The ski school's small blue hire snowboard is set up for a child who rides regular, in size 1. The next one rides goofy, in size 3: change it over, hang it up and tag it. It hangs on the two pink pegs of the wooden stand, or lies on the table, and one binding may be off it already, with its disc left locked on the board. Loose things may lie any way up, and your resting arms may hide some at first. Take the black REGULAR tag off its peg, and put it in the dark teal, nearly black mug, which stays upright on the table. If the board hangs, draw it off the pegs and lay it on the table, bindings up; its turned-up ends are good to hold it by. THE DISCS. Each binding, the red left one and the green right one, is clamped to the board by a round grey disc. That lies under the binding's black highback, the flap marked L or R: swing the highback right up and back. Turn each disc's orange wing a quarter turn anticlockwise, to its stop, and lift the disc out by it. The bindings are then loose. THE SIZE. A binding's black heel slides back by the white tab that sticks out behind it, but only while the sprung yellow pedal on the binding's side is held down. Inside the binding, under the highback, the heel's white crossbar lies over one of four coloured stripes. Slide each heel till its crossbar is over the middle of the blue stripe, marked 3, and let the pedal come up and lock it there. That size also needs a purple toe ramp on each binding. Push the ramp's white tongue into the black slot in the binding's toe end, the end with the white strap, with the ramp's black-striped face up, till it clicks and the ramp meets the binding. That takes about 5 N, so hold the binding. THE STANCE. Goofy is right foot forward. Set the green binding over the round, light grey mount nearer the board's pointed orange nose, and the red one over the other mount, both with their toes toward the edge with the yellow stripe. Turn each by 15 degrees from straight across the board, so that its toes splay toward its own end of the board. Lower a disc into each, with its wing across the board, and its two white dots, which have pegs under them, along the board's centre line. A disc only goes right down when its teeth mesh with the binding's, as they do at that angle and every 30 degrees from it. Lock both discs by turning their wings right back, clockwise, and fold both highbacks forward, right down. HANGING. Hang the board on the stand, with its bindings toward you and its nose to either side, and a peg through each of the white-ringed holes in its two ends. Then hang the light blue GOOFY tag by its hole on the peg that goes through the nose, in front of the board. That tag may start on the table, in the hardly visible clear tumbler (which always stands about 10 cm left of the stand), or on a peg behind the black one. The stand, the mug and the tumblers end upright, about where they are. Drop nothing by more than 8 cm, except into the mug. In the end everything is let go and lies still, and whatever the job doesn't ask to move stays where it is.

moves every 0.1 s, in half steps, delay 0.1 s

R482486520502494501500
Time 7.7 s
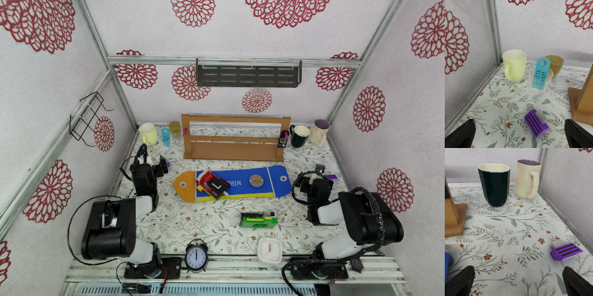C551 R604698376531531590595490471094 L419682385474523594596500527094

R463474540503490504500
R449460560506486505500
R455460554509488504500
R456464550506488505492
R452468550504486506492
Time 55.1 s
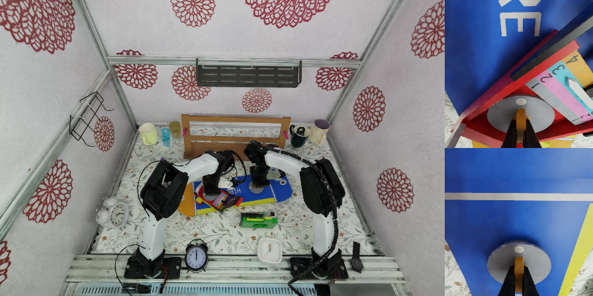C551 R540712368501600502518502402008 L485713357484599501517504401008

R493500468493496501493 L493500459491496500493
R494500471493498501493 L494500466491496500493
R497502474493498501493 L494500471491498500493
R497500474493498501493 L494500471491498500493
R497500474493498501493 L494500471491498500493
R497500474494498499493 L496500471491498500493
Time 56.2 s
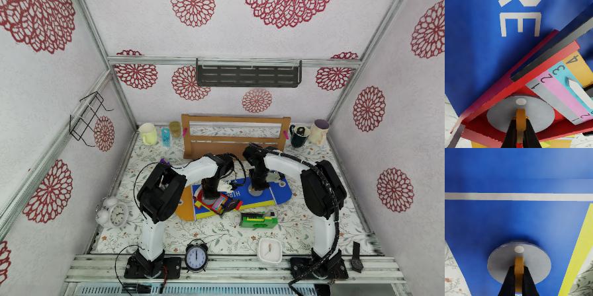C551 R539712365501600501520501402008 L484713353484599499519502402008

R502500492 L499500493
R503500495 L499500493
hold
hold
hold
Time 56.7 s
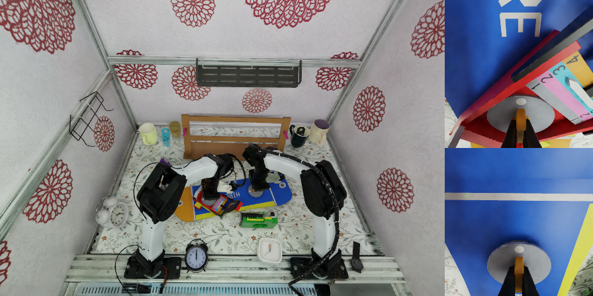C551 R539713364501600500520500402008 L484713352485599497519500402008

R502500501500470500493 L500498500500486500493
R502500501501440498493 L500498500500470500493
R502500501501412498493 L500498500500456500493
R501500503501396498493 L501498503502448501493
R501500503501390498493 L500498509502444501493
R502500505502386501493 L500498513504442502493
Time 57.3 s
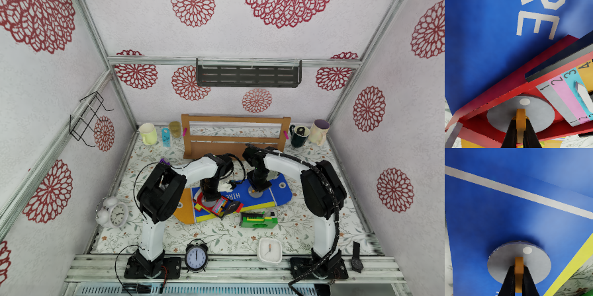C551 R539713363501600499554499416008 L484713350486599493536499407008

R501500507502384501493 L501498516505440503493
R501500507502382501493 L500500518506440501493
R501500507503382499493 L500500520506438501493
R503500508503382499493 L499500521506438501493
R503500508503382499493 L500500524505438503493
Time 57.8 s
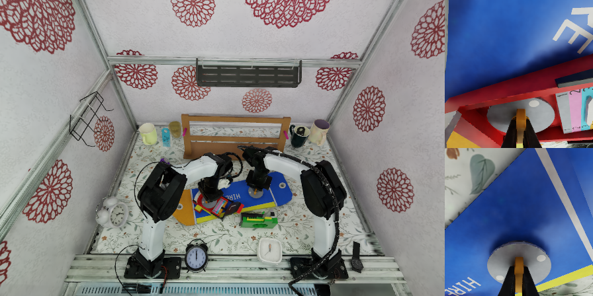C551 R539712363500600498595499468008 L485713349488599488564499423008

R503500508503382499493 L500500524505440503493
R503500508503414499493 L500500524507440503493
R503500508503446499493 L497500525508440502493
R503500508503470499493 L497500525508438502493
R505500509503482499493 L497500525508438502493
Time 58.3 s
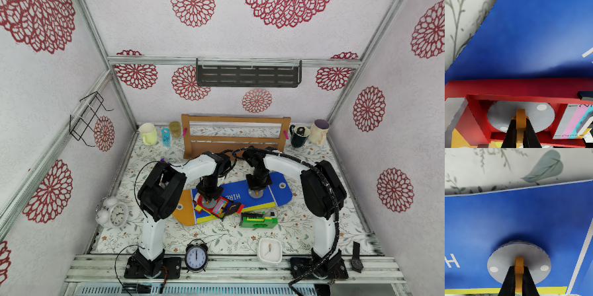C551 R539712363500600498598500519008 L485713348492598484586499448008

R505492509503492499493 L497500525509438504493
R505484509 L497500525509438504493
R505474509503502499493 L496500527510438502493
R503466508 L496500527508438502493
R503460508504506500493 L496500527510438502493
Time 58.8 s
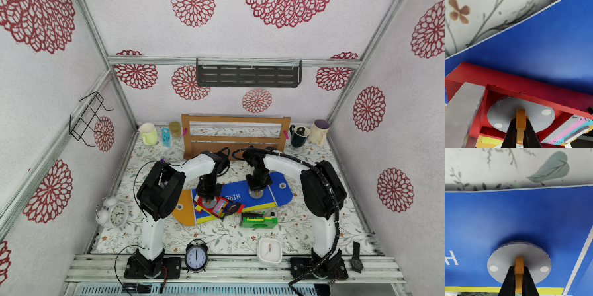C551 R539712362501600498597500523008 L485713348495598482598501479008

R502456510504508500493 L496500527510436502493
R501450512506508501493 L495500529513436502493
R501444512505506503493 L493500528513436502493
R499432515509506504493 L493500530512452503493
R492420525513506506493 L493500530512470503493
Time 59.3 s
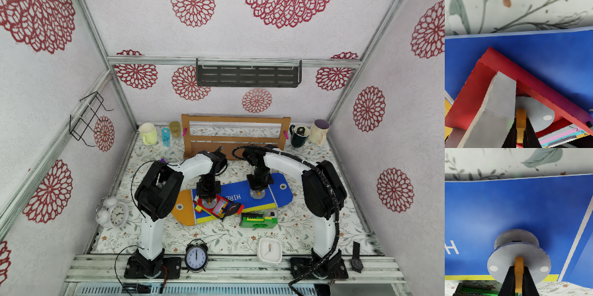C551 R540709360504600493598498522008 L486713348501598481599502513008

R488426534518504509493 L491500529512482503493
R487442536518504509493 L491500529512488503493
R490460531516504508493 L491492529513494502493
R489468532516504508493 L491484529513496502493
R486470538518504509493 L492476527513500502493
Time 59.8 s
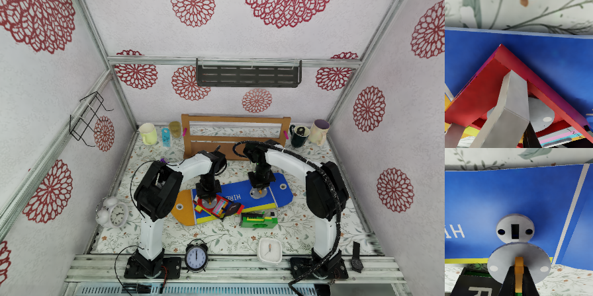C551 R541703359505600491598497522008 L486713348502598481598502521008

R484470539520504509493 L492468527513502502493
R486474535518504509493 L498460523513504502493
R489480528514504507493 L504452520513506502493
R495490520509502504493 L508448517513506502493
R497498512 L510446516513504502493
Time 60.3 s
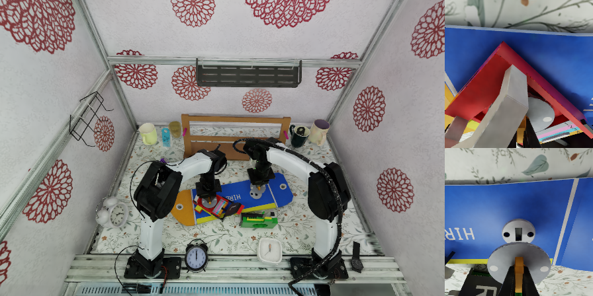C551 R539699362501600497598499521008 L486710348501598480598503521008

R502502505 L511456519513504500493
L509458522516504499493
L504458524516502499493
L505456527517502497493
L506454529517502497493
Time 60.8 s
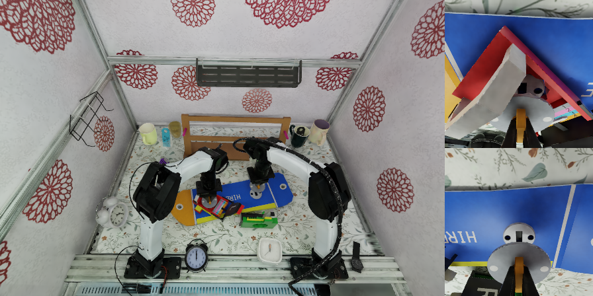C551 R539699363501600499598499520008 L486706346500598478598504519008

L506454529517502497493
L506456529517502497493
L506462529516502499493
L505468527516502499493
L505472527517502497493
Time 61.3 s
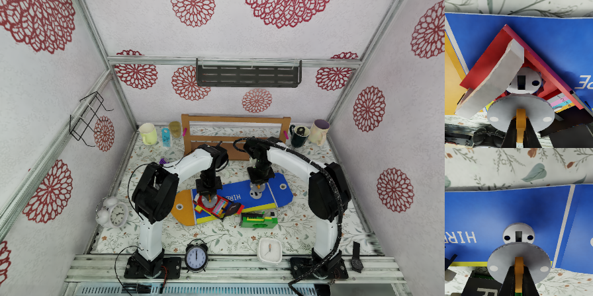C551 R539699363501600499598499520008 L486703346500598478598504519008

L505476527517502497493
L505476527517502497493
L505476527517502497493
L505478527516502499493
L504486524512502499493
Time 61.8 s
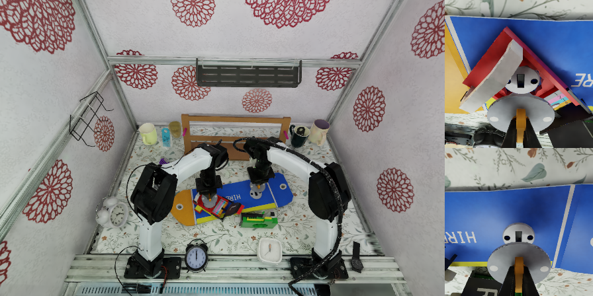C551 R539699363501600499598499520008 L487701347501598481598503519008

L504494515507500499493
L501502507
L500504504
L501504503
L502504501
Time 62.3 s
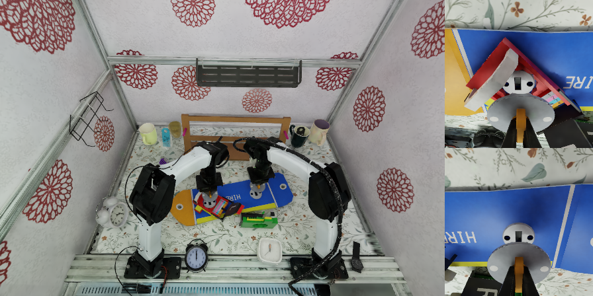C551 R539699363501600499598499520008 L487699350501599485598502519008

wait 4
L499502497
L499502497
L499502497
R524476505 L460480505
R550452511 L423458512
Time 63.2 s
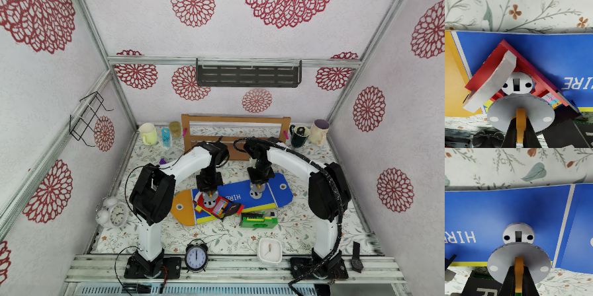C551 R539699363501600499598499520008 L487699350501599486598501519008

R575452515 L400454515
R582456519 L392458513
R580470518504494502493 L398472505497508505493
R580488514500492500493 L403494503496510505493
R582498510498492499493 L404506501494510504493
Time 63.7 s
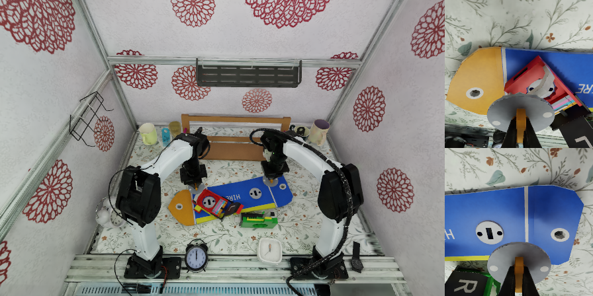C551 R554693368500600500599500516008 L470693355503599488597499523008

R581498512498492499493 L404510506496510503493
R582494514500490500493 L407516509496510503493
R581492516502490501493 L413522512499510502493
R579492515502490501493 L415526515500510500493
R579496515502490501493 L421540518502510501493
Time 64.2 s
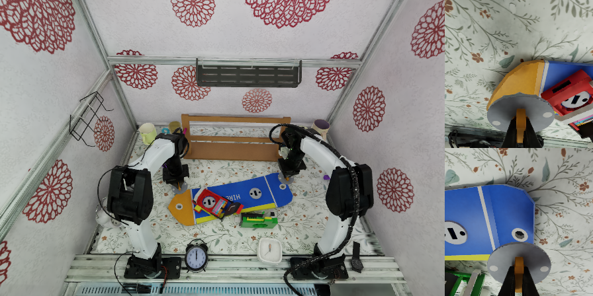C551 R573694371500600498599500516008 L452696357502599484597501522008

R579498515502490501493 L424550521502508501493
R578500517502490501493 L428560521500508500493
R560528518503490499493 L438568519498508499493
R542556518503490499493 L448574517498508499493
R528574516500490500493 L458568513498508499493
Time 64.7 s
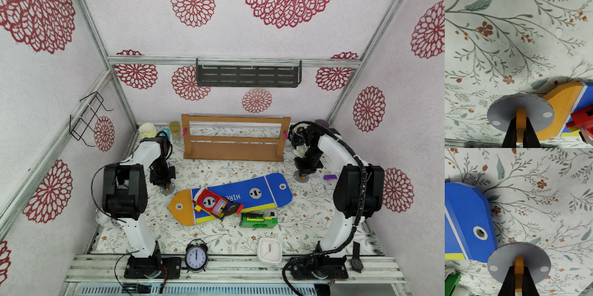C551 R589695373500600499599500516008 L438704359503599485598501522008

R513588515500492500493 L473560514500508500493
R504596520502494501493 L483554512500506500493
R500576518 L492540507
R500560520 L494530504
R499546521 L495520502
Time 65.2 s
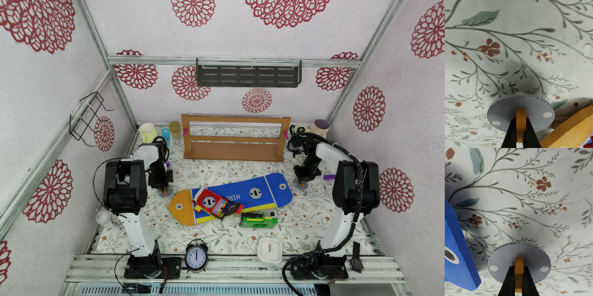C551 R592709372500600497598500519008 L434712361503599486598500519008

R498536514 L494518499
R498530508 L495516497
R497522505 L494516495
R497518505 L494514495
R496518503 L495510497497500501519
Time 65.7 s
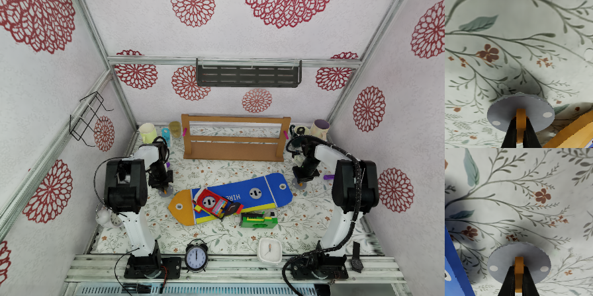C551 R592712374500600500598499519008 L434713361503599486598500519008

R497516501 L496508498497500501519
R497508501 L496506498497500501515
R497506501
R497506501
R497506501
R497506501497500501519
R499506502497500501519
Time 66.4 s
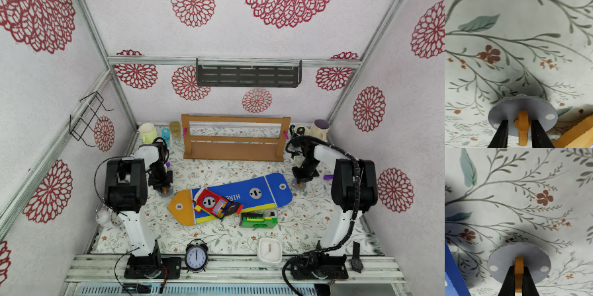C551 R592713374500600499598500520009 L434714361503599485598500519025

R500504500498500499515
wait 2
R504502500
R504502500 L501472498
L501442498
R504502500 L501426498
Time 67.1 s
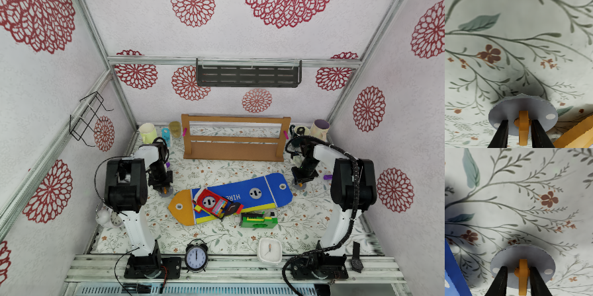C551 R591714374499600498598501520025 L434713361502599484598501518025

R504464500 L539412483504486500500
R503424499 L577404459508470502500
R482420478496504498500 L598406451508462502506
R457424455493506501500 L603416451509458500506
R438438426488510503500 L591434457506454496500
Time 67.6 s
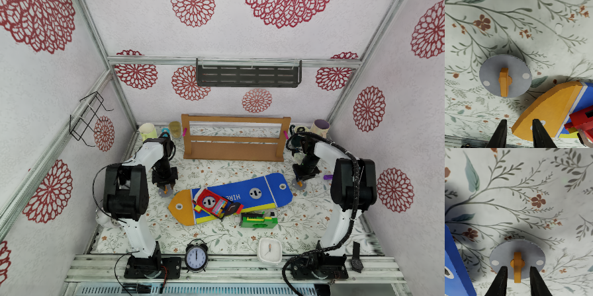C551 R592710375502600498598498520025 L443701357500599486597504526029

R444446431491510505500 L565456465504460495500
R444448427489514504500 L566460469503460495500
R445450425489516504500 L573460473504460495500
R433448417487518505500 L585456474505458494500
R444452431491514505500 L571456481508464493500
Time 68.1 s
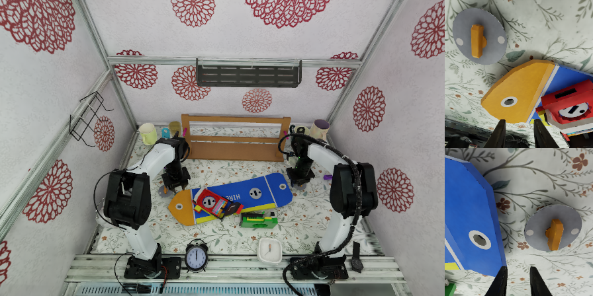C551 R582705365504600491599498517025 L456697353501599486589506544030

R445450430488518506500 L570458487508462493500
R443452424488518506500 L576460494509460491500
R433450413486518507500 L586464496509458491500
R443452424488516507500 L573468495509464491500
R446452423488518507505 L573482504506462492505
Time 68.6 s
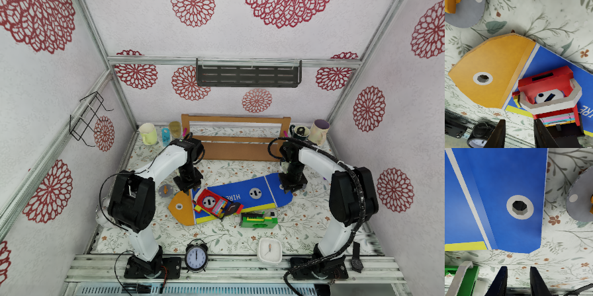C551 R571702355504599485599497512025 L468695350503599487580505560030

R445452421486520507505 L578492513504460491505
R437450413484520506500 L588500520505460489500
R448452422487518505500 L578500517505466489500
R456454428487518505500 L567502518505470489500
R465458435487518505500 L559500521505472489500
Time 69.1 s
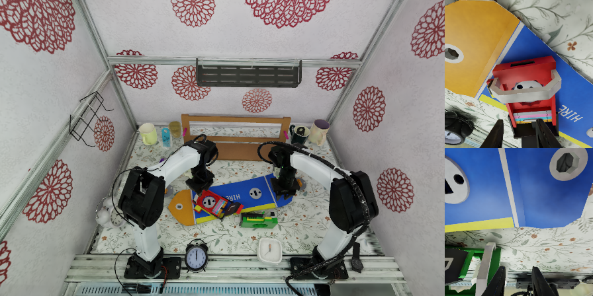C551 R561698345504598479600498507029 L480698351505599488568506573035

R466460435488516506500 L558502523505476489500
R470460442488514506500 L553500519505480489500
R477460447491512505500 L548496516505484489500
R481462451491512505500 L541492515505486489500
R481462456493510506500 L540490514505488489500
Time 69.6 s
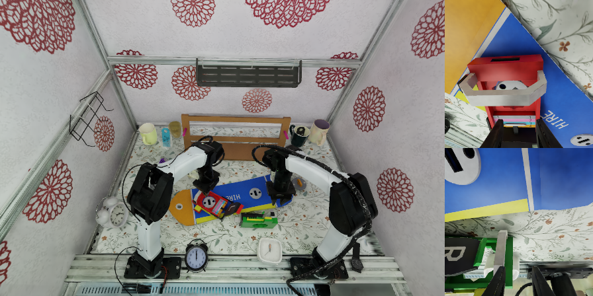C551 R556697339503597474600497502029 L486702354506599489559505581035

R483462457493510506500 L539490512505490489500
R485462457493508506500 L540488510505490489500
R485462457493508506500 L538488509504490491500
R488462461493506506500 L534486507504492491500
R491464467495506506500 L531484506504494491500
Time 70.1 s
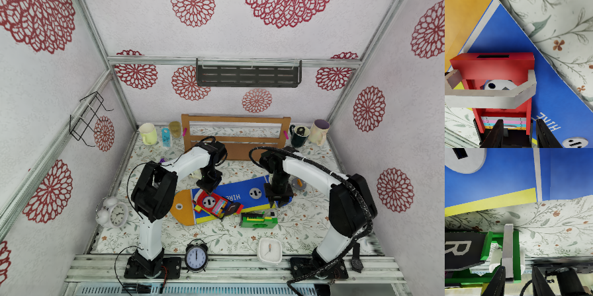C551 R553696336503596472600497500029 L489704356507599490555505583035

R496464471496506505500 L525482503502496490500
R497464474497506505500 L523480502502498490500
R497464474497504505500 L523480502504498491500
R497464474497504505500 L521480501504498491500
R498470477497504505500 L520482500503498493500
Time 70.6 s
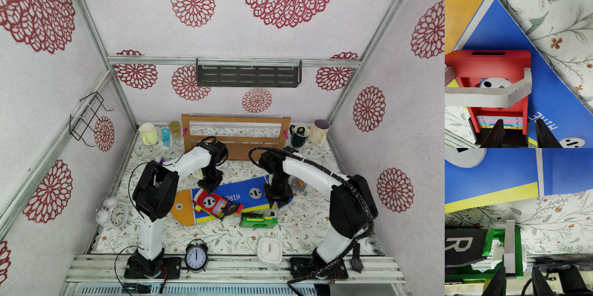C551 R553695334502596472600498498029 L490704357508599490554504584035

R499480484 L514482502503498493500
R497492492 L508486502
L504488502
R496500503 L500490500
R497500505 L498490499
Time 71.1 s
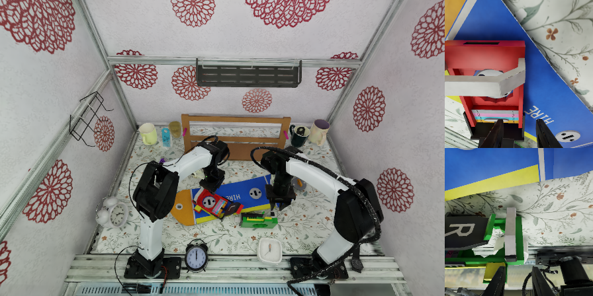C551 R553692331500595470600499496029 L492703357511599490553502585035

R499500506 L498492499
R500500504
hold
L496506498
L496506498
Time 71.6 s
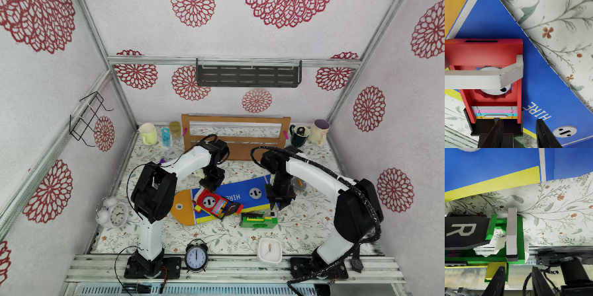C551 R552691332499596470600500496029 L492701357512599492553500585035

L496506498
L496506498
L496504498
L498504499
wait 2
R492510512496496503500 L492526503
R484516524490494506500 L488550507
R483526516486494507500 L490558506
R489532499482496505500 L498554510
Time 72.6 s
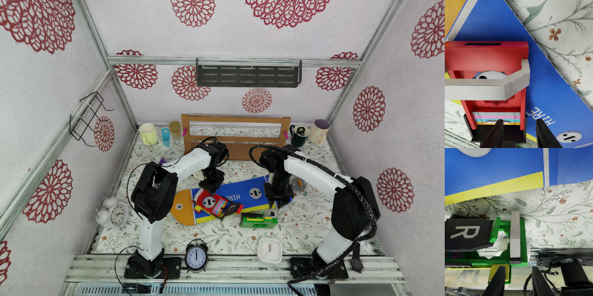C551 R551692334499595469600501498029 L492705356512599491553501585035

R497536483483498503500 L503550512
R497540479483498503500 L505550509
R500544476486498502500 L504542506
R500544476488498501500 L502534505
R499534479493500501500 L502524505
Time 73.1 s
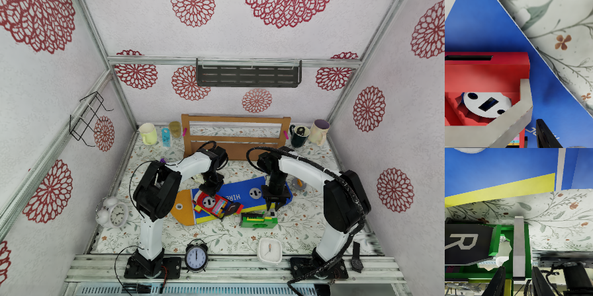C551 R550698333498593462600501499029 L492711357513599492553500585035

R498526486 L501520503
R498520490 L498518499
R499516488 L498518499
R500514487493500501500 L496518498
R501512485493500501500 L496518498
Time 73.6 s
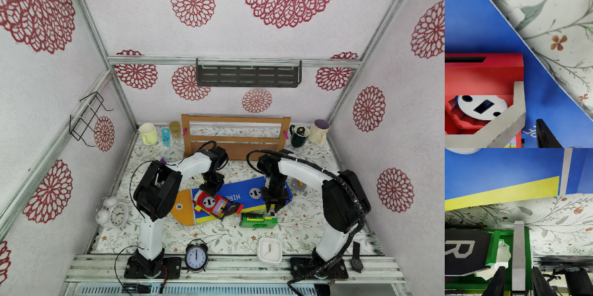C551 R550701333498593463600502499029 L492712357513599493553499585035

R501512485493500501500 L498516499
R502512486494500499500 L498508499
R502508487494500499500 L499502502500500500465
R499504493 L499500502500500500465
R500504496 L499500502500500500486
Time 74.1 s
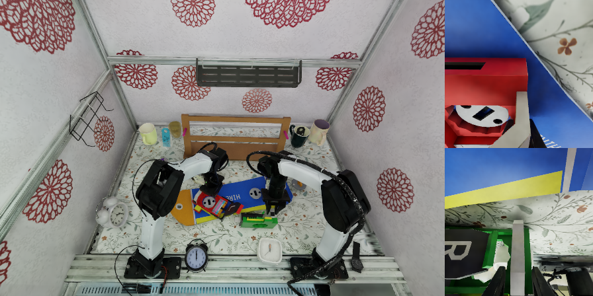C551 R550702331497592461600502498029 L492714357512599491553501585010

R500502496 L500500500500500500495
L500500500500500500495
L500500500500500500495
R500500500500498500471
R500500500500498500471
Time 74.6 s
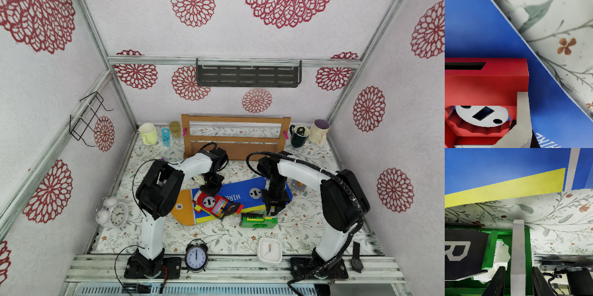C551 R550702331497592460600502498022 L492714357512599491553501585006

R500500500500500500486
R500500500500500500486
R500500500500500500486
L500486500
L500470500
R500490500503500499490 L498442499
R500480500 L498412499
R500480500 L498416499
R526464501516500499490 L503434495503516499495
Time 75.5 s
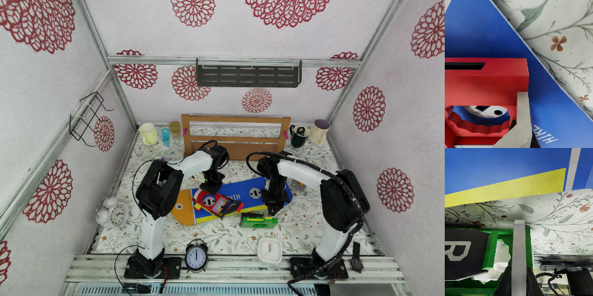C551 R550702331497592460600502498014 L492710358511599491553502585006

R551446504527500499490 L505454489505532498495
R549448503527500499490 L505464489505530498495
R562446505530502501490 L512466494506534496495
R572454503529502498490 L518466495508536497495
R577458501529502498490 L520466496508536497495
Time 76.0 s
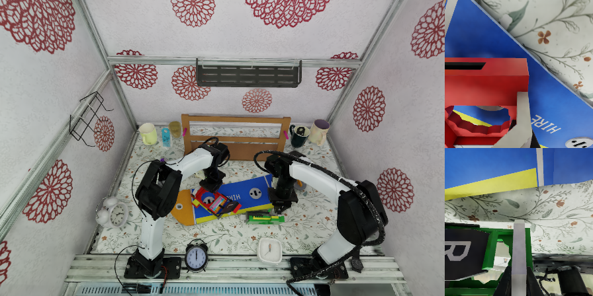C551 R557696331497596472600503499014 L492707358510599491564501577006

R566462525540498499490 L520472496508542497495
R554470541547494500490 L518476495508548497495
R549476556553494501490 L520480496507554499495
R547478569558494503490 L522482495507558499495
R545474577563494503490 L524486496507560499495
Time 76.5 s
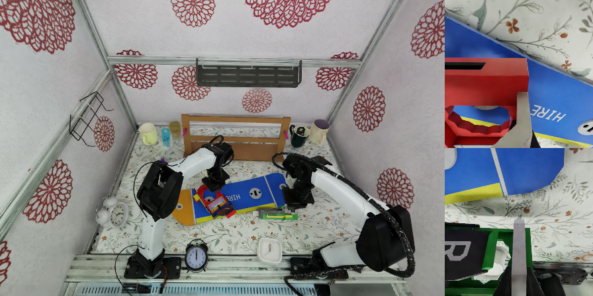C551 R569692333497600493600503501014 L496705358509599493582497557006

R544472580565492502490 L522488495506560501495
R542468584567492503490 L520488496506560501495
R540466588569492504490 L521488497506560501495
R540460592572492503490 L521488497506560501495
R539456596573492504490 L521488497506560501495
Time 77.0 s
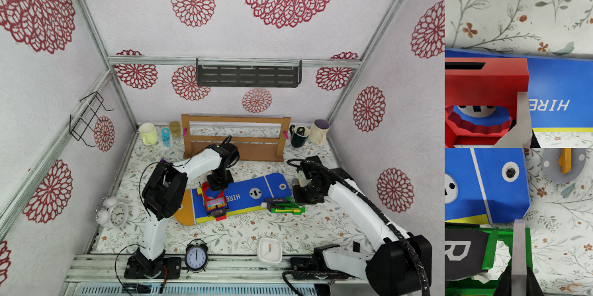C551 R578691341496598522600503505014 L500706357507600494597495525006

R537450599576492503490 L521488497506560501495
R536446601578492504490 L519486498506560501495
R533440602580490505490 L521486499508560502495
R534432605582490505490 L521486499508560502495
R534424607584488505490 L521486499508560502495
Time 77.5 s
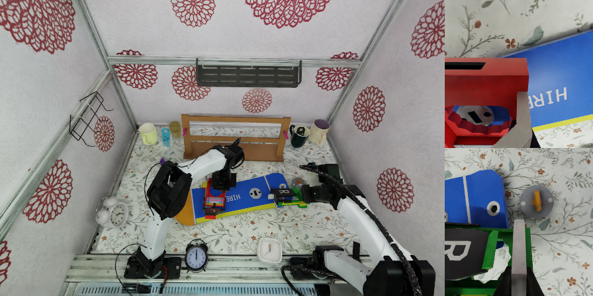C551 R587692351494587549600502508014 L503706357505600495599495490006

R534416607587488504490 L520488500508560502495
R534410607590486503490 L521488501507560503495
R535402608592486502490 L521486501507560503495
R522400590578488499490 L521486501505560503495
R510402571561490498490 L520486500506560501495
